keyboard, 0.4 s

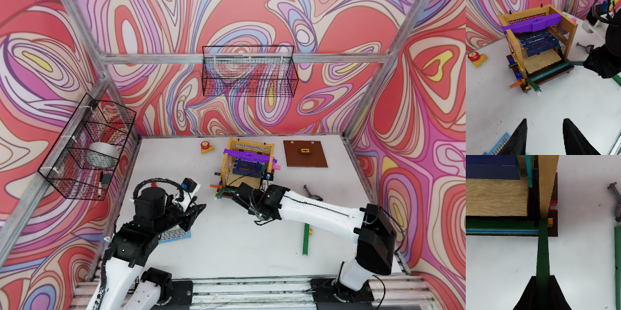R 110 759 381, 13 84 53, 98 -2 -20, 14. L -114 649 331, 56 52 65, 76 -2 -64, 35. Camera 905, 0 77 63, 100 1 0

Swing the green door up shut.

R> d7 r14 w35 k2 j1 x4
